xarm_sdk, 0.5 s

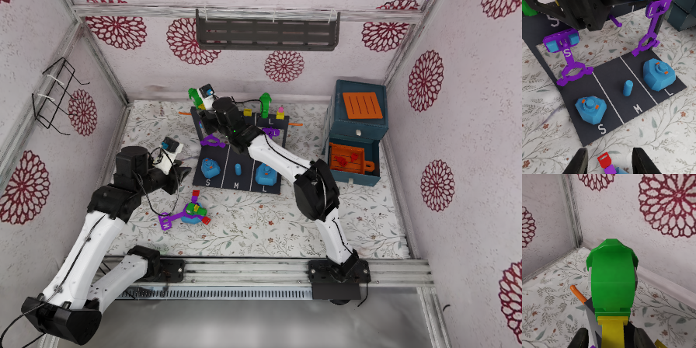R 473 145 268, 73 61 -30, 64 -77 -1, 35. L 257 190 258, 67 -47 -58, -57 -82 -1, 37. Camera -150 -33 972, 48 -1 -88, 0 -100 2
right.set_servo_cartesian([473.2, 144.9, 267.8, -177.8, -72.4, 37.8])
right.set_gripper_position(316)
left.set_servo_cartesian([257.2, 190.4, 258.5, -179.4, -54.9, -35.3])
left.set_gripper_position(333)

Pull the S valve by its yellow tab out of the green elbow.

right.set_servo_cartesian([469.5, 145.7, 267.9, -178.4, -71.7, 38.5])
right.set_gripper_position(0)
left.set_servo_cartesian([257.0, 190.2, 258.4, -179.6, -54.8, -35.3])
left.set_gripper_position(330)
